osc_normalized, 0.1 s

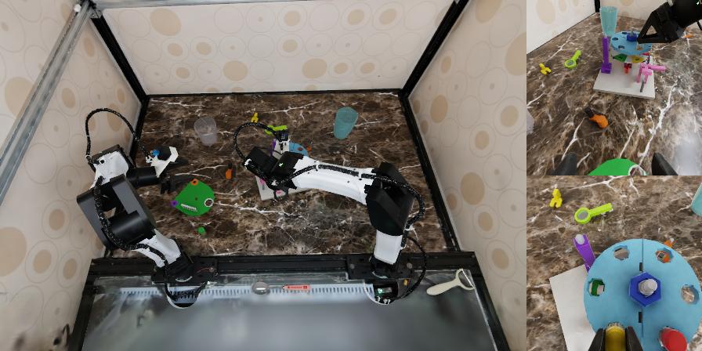R 313 -8 142, 70 -13 -70, -18 -98 1, 17. L 268 288 181, 35 -85 -38, -92 -38 0, 58. Camera -150 43 923, 47 1 -88, -2 -100 -2

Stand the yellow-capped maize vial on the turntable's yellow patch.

[0.000, 0.000, 0.000, 0.000, 0.000, 0.000, 1.00, 0.000, 0.000, 0.000, 0.000, 0.000, 0.000, -0.26]
